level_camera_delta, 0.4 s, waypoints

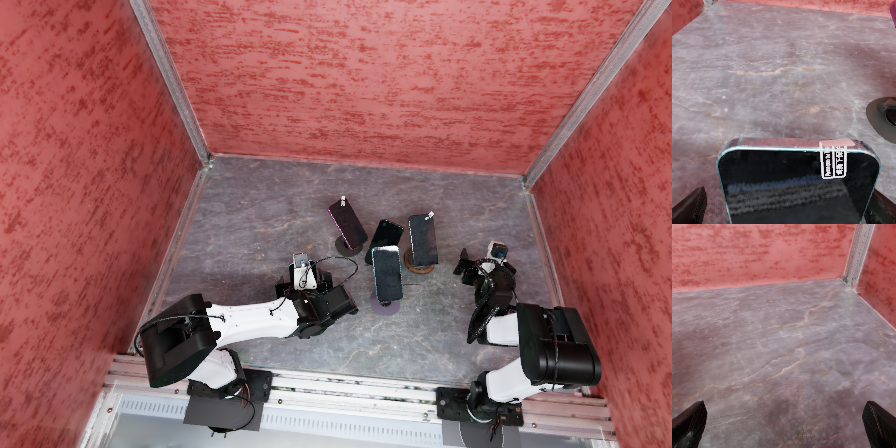R 419 872 454, 24 27 93, 97 1 -25, 95. L -80 856 384, -23 50 83, 97 5 24, 95. Camera 961, 1 84 54, 100 -1 0

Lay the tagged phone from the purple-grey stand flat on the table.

R500500500 L504511500496504498500
